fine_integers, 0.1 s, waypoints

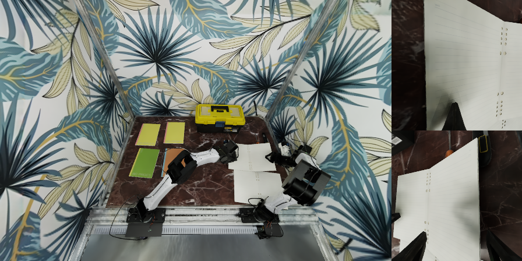R 302 -444 76, 54 29 -79, -11 -91 -41, 79. L 334 -212 17, 28 -55 -79, -9 -83 55, 0. Camera -137 46 906, 63 -1 -78, 0 -100 1
30210,-44358,7573,-26440,3089,-7431,7883,33390,-21237,1717,25230,-2,3983,0

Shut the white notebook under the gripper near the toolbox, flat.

30476,-42326,7228,-25769,3312,-7579,7870,32366,-19968,-800,25930,-35,3441,0
